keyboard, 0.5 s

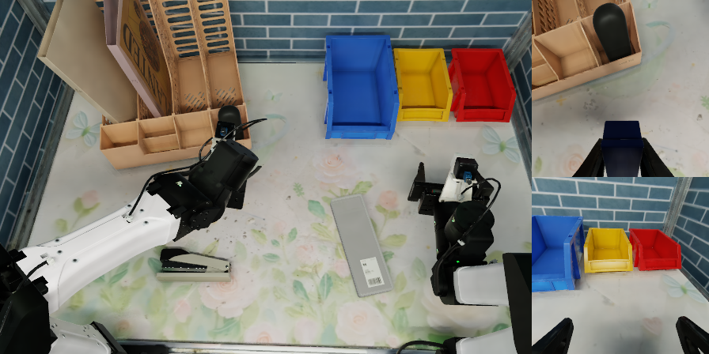R 331 728 380, 18 18 97, 98 -8 -17, 88. L -110 710 367, 0 76 65, 98 12 -14, 30. Camera 837, -3 89 46, 100 4 0

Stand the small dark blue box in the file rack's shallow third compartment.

L> a40 r16 w35 i18 q6 l3 x5
